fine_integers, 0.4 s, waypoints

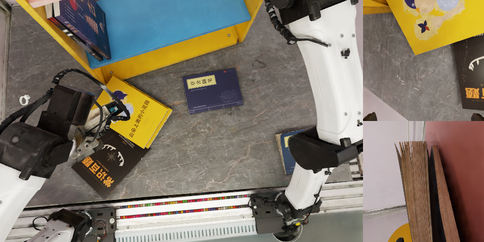R 553 -74 439, 78 58 -23, -20 -11 -97, 40. L 260 238 179, 34 19 -92, -83 -40 -39, 86. Camera 142 -7 756, 18 -1 -98, -9 -100 0
55324,-7397,43855,-16392,8486,-6407,4037,26023,23833,17859,-23605,14714,-2690,8578

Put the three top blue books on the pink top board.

50356,-8646,42872,-16079,8477,-6441,4051,26021,23833,17857,-23618,14710,-2667,8557
